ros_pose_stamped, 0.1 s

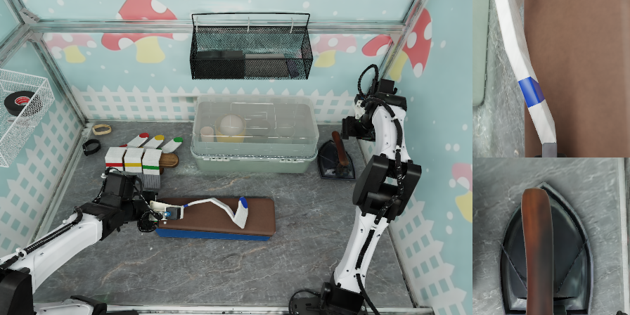R 493 -478 166, 39 -5 -92, -14 -99 0, 67. L 286 125 113, 37 -63 -68, -84 10 -54, 6. Camera -114 -30 871, 61 -6 -79, -7 -100 2
right_pose: {position: {x: 0.4930, y: -0.4781, z: 0.1662}, orientation: {x: 0.977, y: -0.071, z: 0.200, w: 0.013}}
right_gripper: {position: 0.0666}
left_pose: {position: {x: 0.2865, y: 0.1246, z: 0.1128}, orientation: {x: 0.544, y: -0.739, z: 0.395, w: 0.042}}
left_gripper: {position: 0.0063}

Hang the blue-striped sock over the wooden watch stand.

right_pose: {position: {x: 0.4929, y: -0.4781, z: 0.1661}, orientation: {x: 0.977, y: -0.070, z: 0.200, w: 0.013}}
right_gripper: {position: 0.0665}
left_pose: {position: {x: 0.2917, y: 0.1303, z: 0.1016}, orientation: {x: 0.508, y: -0.729, z: 0.453, w: -0.072}}
left_gripper: {position: 0.0000}
